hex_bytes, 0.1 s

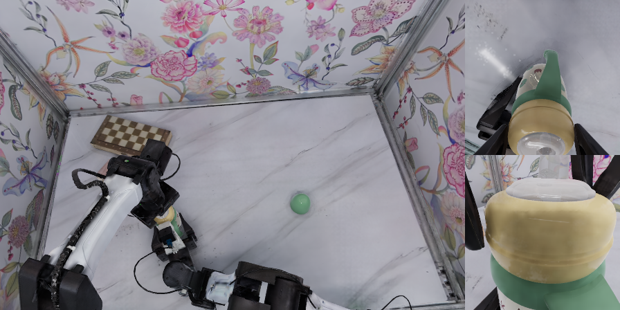R -202 860 246, -39 9 92, 92 -2 39, 70. L -206 781 254, 0 100 -1, 59 1 81, 61. Camera 902, -2 88 47, 100 2 0

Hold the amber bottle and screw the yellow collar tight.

8008008008008008005C38008008008028049AA6A7
